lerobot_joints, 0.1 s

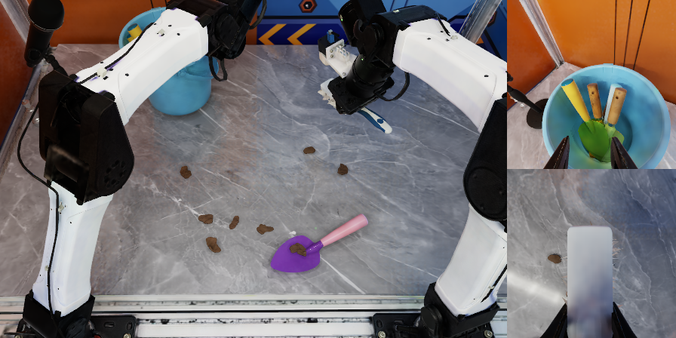R joints 18 107 92 -57 5 -15, 408 -191 154, 33 2 -94, 50 -85 16, 32. L joints -32 128 125 -54 -57 -43, 514 145 243, 69 57 -45, 56 -81 -16, 38. Camera -116 4 720, 55 -1 -84, -1 -100 0
{"right_j1.pos": 17.8, "right_j2.pos": 106.8, "right_j3.pos": 92.5, "right_j4.pos": -57.4, "right_j5.pos": 4.7, "right_j6.pos": -15.1, "right_grip.pos": 34, "left_j1.pos": -32.5, "left_j2.pos": 128.4, "left_j3.pos": 124.6, "left_j4.pos": -54.1, "left_j5.pos": -57.3, "left_j6.pos": -43.2, "left_grip.pos": 41}

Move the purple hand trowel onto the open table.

{"right_j1.pos": 17.8, "right_j2.pos": 106.8, "right_j3.pos": 92.5, "right_j4.pos": -57.4, "right_j5.pos": 4.7, "right_j6.pos": -15.1, "right_grip.pos": 0, "left_j1.pos": -39.0, "left_j2.pos": 116.2, "left_j3.pos": 106.7, "left_j4.pos": -47.8, "left_j5.pos": -49.5, "left_j6.pos": -35.6, "left_grip.pos": 41}
